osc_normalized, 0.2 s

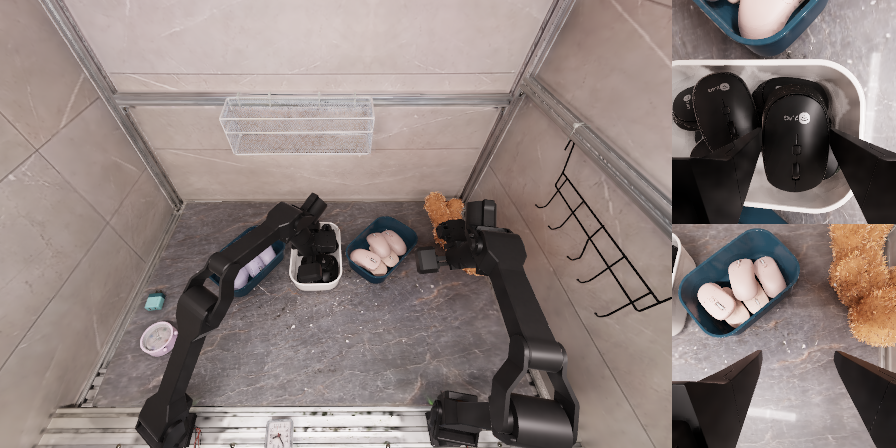R 343 -340 195, 47 5 -88, 11 -99 0, 65. L 410 -5 93, 11 -27 -96, -99 -5 -10, 55. Camera -48 -56 803, 65 -1 -76, -1 -100 0

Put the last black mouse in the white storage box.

[0.000, 0.000, 0.000, 0.000, 0.000, 0.000, -0.55, 0.000, 0.000, 0.000, 0.000, 0.000, 0.000, -0.60]
